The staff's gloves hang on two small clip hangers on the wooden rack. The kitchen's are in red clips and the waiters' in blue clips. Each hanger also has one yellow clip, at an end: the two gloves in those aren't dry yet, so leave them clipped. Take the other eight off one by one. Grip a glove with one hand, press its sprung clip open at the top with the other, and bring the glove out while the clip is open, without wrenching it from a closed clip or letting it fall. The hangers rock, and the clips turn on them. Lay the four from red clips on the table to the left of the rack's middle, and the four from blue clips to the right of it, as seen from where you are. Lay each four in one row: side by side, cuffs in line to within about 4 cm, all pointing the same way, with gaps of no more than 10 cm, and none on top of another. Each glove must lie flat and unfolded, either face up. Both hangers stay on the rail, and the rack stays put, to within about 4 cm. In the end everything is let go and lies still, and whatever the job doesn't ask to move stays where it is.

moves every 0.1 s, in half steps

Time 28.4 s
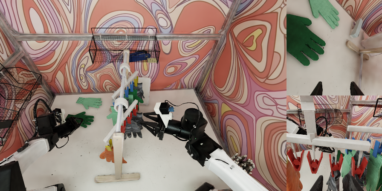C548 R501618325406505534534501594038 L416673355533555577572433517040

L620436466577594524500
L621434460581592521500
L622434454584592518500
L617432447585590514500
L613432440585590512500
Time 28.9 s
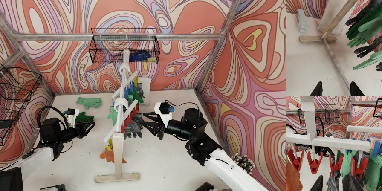C548 R501618325406505534534501594038 L438663347569527567569447450040

L603436436584588509500
L599444429582588507500
L595448428579586504500
L591450427578584500500
L586454438566576497500
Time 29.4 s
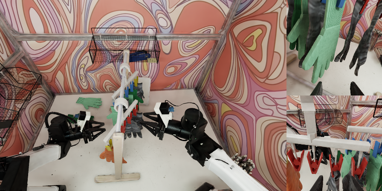C548 R501618325406505534534501594038 L456656337594508534535477409040

L582458452557568493500
L566470469540550494500
L549484480523536497500
L525490489513520499500
L511494496506510499500
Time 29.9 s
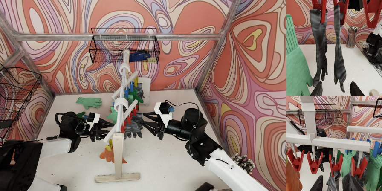C548 R501618325406505534534501594038 L469650332600501504504498400040

L502504498
L502506500
L502506500
L502506500
L502506500
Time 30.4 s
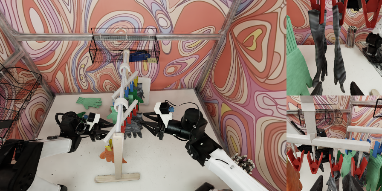C548 R501618325406505534534501594038 L469650331600501503503499400040

L500504500
hold
hold
hold
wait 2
R496502501 L516502499500498500494
